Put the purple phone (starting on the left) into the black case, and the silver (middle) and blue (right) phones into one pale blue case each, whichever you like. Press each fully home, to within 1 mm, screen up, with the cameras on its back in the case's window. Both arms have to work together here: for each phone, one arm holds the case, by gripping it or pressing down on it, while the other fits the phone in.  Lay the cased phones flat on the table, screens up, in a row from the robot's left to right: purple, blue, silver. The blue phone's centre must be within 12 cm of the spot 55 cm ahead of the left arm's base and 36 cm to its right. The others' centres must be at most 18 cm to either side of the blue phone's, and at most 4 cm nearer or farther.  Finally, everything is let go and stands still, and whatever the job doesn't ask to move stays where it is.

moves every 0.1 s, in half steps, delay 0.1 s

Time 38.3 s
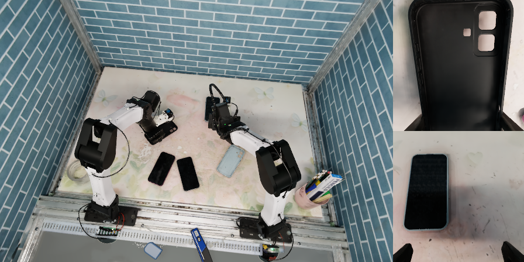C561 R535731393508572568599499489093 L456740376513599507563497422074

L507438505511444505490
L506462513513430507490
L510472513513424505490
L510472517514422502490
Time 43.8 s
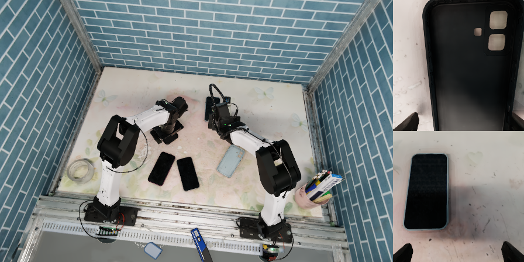C561 R535731393508573568599499489093 L468746378485598513578504563093

L497430488
L499396490498500500500
L514394482495522491500
L524402467488542479500
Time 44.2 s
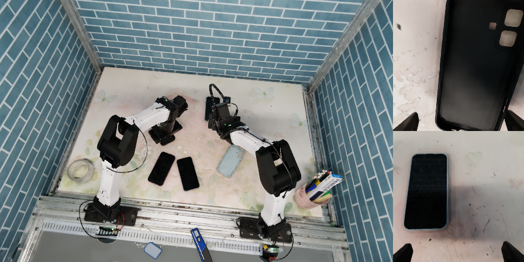C561 R535731393508573568599499489093 L466742375481598506578511562093

L517428440481560478500
L514448426477568478500
L509460418476570481500
L511464420478570480500
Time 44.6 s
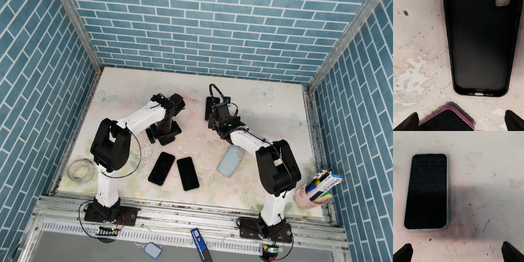C561 R535731393508573568599499489093 L466735365488599496591513540093

L514468426479570478500
L514470428481570478500
L512474430483570478500
L512480430483570478500
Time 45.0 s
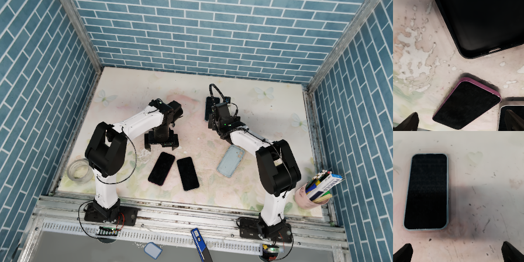C561 R535731393508573568599499489093 L465734352490598483599511507093

L510486432483568478500
L511490436483564478500
L512492460492552481500
L512494481500538484500
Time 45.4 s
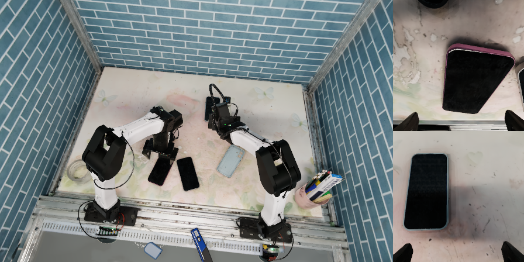C561 R535731393508573568599499489093 L464736340489596473597505476093

L513490505509524487500
L512488519515514490500
L515486522517508490500
L515484522517506490500
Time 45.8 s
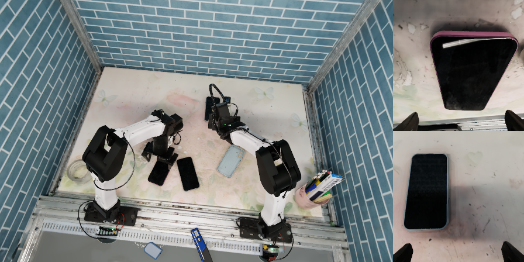C561 R535731393508573568599499489093 L464737338487595471594502465093

L514484519515506490500
L514482519515506490500
L514482517515504490500
L514482517515504490500
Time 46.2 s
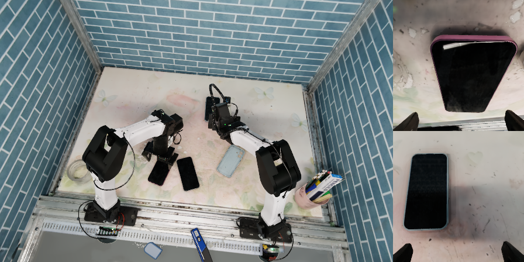C561 R535731393508573568599499489093 L464737338487595472593502464093

L512484515513504492500
L509490511507502495500
L505498507
L502500504
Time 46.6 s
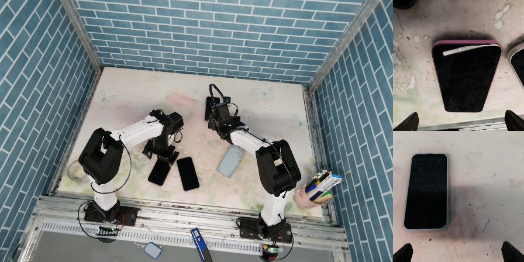C561 R535731393508573568599499489093 L465735340490597477593501463093

L502500504
hold
hold
hold
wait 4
